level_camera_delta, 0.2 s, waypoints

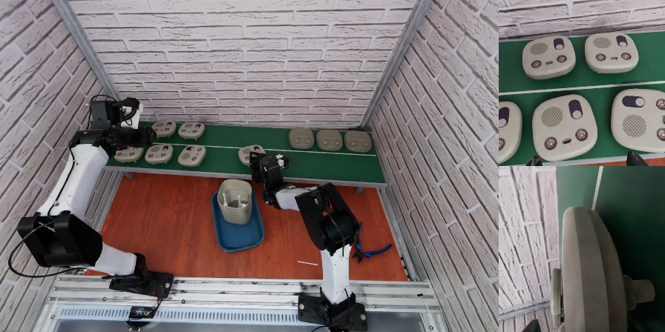R -1 752 588, -36 31 88, 8 95 -31, 49. L -368 590 576, 11 67 74, 99 0 -15, 52. Camera 877, -2 80 59, 100 2 0

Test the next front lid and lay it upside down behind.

R502500505499502499501 L500500500500500500501
